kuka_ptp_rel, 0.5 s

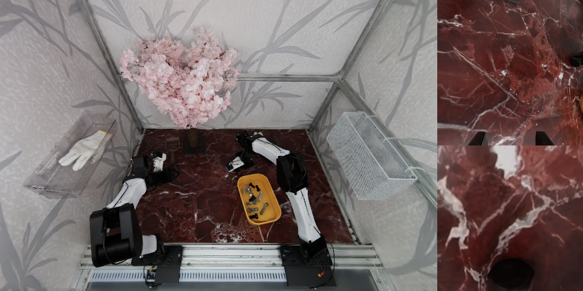R joints 26 139 113 -58 -10 -95, 432 -69 17, 2 20 -98, 86 50 12, 15. L joints 14 78 42 -20 40 -5, 325 267 124, 54 -54 -65, -10 -80 59, 33. Camera -115 61 880, 63 -1 -77, 0 -100 1

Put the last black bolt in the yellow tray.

R: PTP_REL {A1 -0.37, A2 -8.73, A3 1.36, A4 -7.74, A5 -1.79, A6 6.53}
R: GRIP(0.0)
L: GRIP(34.5)
